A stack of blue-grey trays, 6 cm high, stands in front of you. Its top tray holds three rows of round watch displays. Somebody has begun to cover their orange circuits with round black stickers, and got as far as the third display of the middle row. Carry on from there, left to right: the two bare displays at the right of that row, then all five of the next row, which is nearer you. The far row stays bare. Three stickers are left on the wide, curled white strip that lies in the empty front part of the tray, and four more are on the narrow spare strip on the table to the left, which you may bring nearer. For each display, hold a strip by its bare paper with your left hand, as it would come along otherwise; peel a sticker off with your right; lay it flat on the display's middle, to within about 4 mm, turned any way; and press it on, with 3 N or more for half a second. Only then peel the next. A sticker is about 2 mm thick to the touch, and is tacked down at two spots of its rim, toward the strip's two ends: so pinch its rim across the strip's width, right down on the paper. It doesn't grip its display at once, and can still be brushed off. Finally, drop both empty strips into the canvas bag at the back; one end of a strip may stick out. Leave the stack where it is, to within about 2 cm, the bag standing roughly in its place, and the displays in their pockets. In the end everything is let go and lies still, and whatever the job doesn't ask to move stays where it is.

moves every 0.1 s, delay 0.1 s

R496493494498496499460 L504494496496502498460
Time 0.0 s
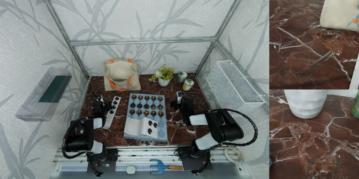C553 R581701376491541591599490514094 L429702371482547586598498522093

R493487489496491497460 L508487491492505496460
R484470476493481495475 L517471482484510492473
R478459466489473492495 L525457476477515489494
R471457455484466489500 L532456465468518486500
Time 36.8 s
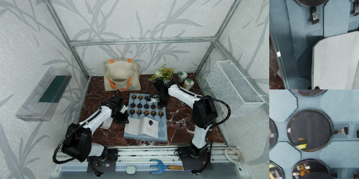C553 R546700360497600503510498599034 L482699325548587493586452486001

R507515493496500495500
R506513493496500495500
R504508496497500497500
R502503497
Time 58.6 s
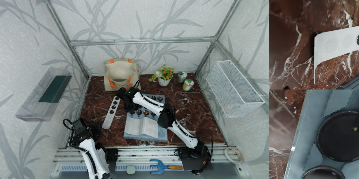C553 R488704350497600501598503521040 L434699314511587547521451585047

R505487496
R504487497
R504488497
R504489498
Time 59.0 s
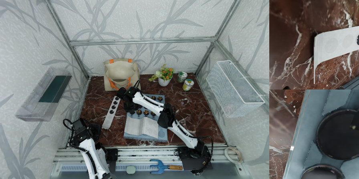C553 R488703350497600501598503521040 L434699314511587547521451585047

R505492497
R504493497
R503495498
R503500498
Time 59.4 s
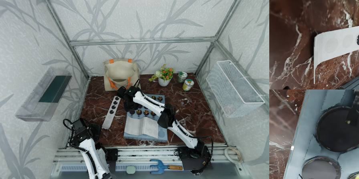C553 R489700349497600501598503521040 L434699314511587547521451585047

hold
hold
hold
hold
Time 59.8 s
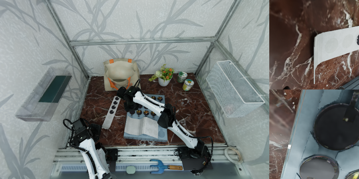C553 R490701349498600500598502521040 L434699314511587547521451585047

hold
R499497501
R498497501
R498496501
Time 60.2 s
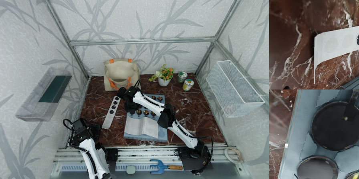C553 R490701348499600499598501521040 L434699314511587547521451585047

R498496501501500501468
R498496502501500501468
R498497502501500501483
R500499501
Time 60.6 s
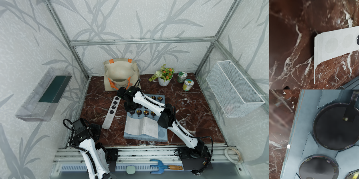C553 R489700349497600501598503521007 L434699314511587547521451585047

R502504499
R502504499
R502511499
R502517499
R501520500
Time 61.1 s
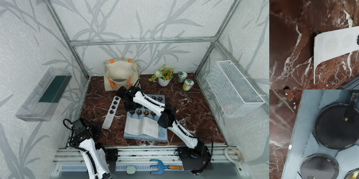C553 R490701348499600500598501521006 L434699314511587547521451585047

R495515503502500503500
R493510505503500503500
R493509505502500503500
R494509505
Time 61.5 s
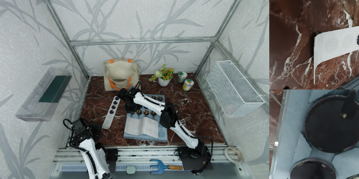C553 R491704347499600499598501521006 L434699314511587547521451585047

R494509505
R494509504
R494509504
R495509504
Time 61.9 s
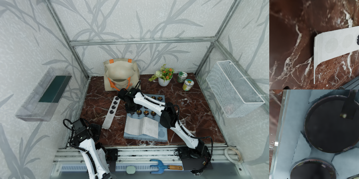C553 R491704347499600499598501521006 L434699314511587547521451585047

R495509504
R495509503
R495509503
R495509503
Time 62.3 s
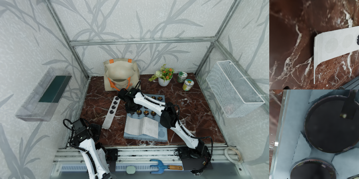C553 R491704347499600499598501521006 L434699314511587547521451585047

R495509504
R495509504
R495509504
R495509503
R495509503
R495499503 L501508505
R495489504501499501500 L502516510500501500500
R497472503502498502500 L502523515
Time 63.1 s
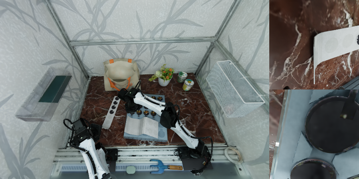C553 R491703348497600500598502521006 L434700314512587547522451585047

R504463500502497502500 L499524518
R524468493499486496500 L496522520501497502500
R538475490497476492500 L494519520503496503500
R551473489498465492540 L493516519503495504500
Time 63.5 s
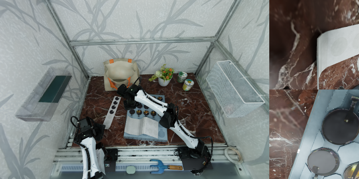C553 R489694349493600504596506527006 L437708317516588544524453585047

R559467492499459496540 L493514518503495504500
R560466494501455500526 L492508514503496503500
R553467497503452504505 L491504511503496503500
R548473497503450504500 L492500507503497503460
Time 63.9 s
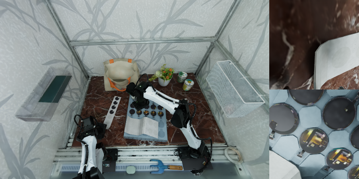C553 R509686346500600499581501559048 L438713321515588545524453585047

R547478495502449503500 L493500505502497502460
R552482487502454502500 L494490504502498502471
R558483478501459502500 L494479504502499501494
R563483467501467502500 L495452505505501500500
